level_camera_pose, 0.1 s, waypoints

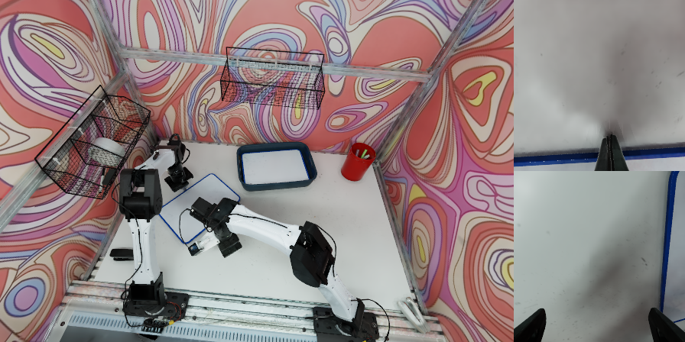R -96 796 330, -8 99 14, -55 -16 82, 90. L -301 867 592, 0 100 4, 73 -2 68, 0. Camera 881, 2 78 63, 100 -3 0
R476699332492599514445484582090 L425717398500600504573498568000

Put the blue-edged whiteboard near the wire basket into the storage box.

R476699332493599515446484583090 L430718394500600502572498570000
